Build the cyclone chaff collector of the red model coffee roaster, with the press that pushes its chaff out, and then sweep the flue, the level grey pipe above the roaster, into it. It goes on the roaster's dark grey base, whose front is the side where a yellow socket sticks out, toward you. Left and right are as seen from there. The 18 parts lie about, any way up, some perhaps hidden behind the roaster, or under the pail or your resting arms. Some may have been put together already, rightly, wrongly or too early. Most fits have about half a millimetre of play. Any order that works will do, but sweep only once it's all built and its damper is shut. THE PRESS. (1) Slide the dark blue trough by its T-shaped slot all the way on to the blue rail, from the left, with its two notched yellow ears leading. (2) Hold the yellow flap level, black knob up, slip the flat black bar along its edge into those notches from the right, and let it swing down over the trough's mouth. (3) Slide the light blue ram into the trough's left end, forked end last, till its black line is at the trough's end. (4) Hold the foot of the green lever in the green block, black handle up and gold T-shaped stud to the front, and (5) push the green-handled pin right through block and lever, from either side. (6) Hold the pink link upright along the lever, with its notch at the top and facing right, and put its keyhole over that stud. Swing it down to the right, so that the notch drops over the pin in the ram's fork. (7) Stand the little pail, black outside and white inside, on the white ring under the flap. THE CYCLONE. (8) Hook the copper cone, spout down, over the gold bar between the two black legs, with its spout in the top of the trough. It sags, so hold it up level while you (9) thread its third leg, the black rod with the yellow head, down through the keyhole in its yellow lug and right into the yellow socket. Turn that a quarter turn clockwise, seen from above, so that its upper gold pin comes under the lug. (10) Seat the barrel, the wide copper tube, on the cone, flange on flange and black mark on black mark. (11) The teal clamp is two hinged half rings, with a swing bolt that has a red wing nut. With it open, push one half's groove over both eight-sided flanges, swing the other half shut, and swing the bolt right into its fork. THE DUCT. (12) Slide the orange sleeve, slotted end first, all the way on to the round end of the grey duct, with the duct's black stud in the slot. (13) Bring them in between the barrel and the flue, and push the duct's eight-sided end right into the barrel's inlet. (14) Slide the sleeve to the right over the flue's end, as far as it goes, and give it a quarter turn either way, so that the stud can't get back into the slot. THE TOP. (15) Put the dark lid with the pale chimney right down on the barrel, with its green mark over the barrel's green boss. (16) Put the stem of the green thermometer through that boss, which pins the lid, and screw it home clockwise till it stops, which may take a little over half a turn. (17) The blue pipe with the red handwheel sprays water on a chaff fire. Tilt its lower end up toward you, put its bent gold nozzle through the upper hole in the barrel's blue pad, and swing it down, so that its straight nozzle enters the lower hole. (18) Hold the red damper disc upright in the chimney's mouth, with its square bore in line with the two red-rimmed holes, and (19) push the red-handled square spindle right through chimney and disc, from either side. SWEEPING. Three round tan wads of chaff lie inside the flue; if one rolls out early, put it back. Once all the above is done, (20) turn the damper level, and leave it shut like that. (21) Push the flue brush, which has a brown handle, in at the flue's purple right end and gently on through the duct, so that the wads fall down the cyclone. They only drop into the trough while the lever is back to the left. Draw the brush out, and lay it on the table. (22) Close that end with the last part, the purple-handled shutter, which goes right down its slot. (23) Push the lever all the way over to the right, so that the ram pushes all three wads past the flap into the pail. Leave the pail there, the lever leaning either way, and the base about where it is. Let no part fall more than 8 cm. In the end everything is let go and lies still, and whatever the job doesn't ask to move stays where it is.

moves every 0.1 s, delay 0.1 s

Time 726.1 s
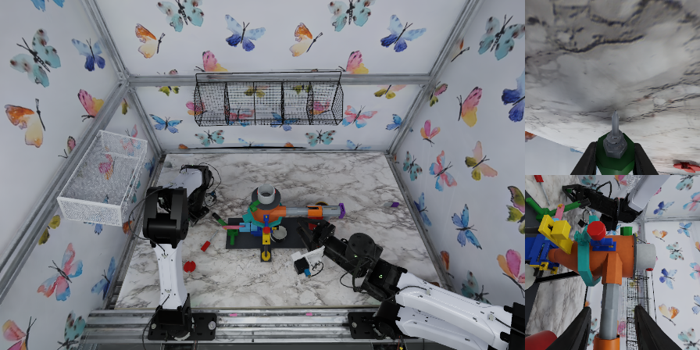C551 R525661335428513568494401512046 L427715364467592477579514440032

L499505499
L499504499
L499504499
L499504499
L499502499
hold
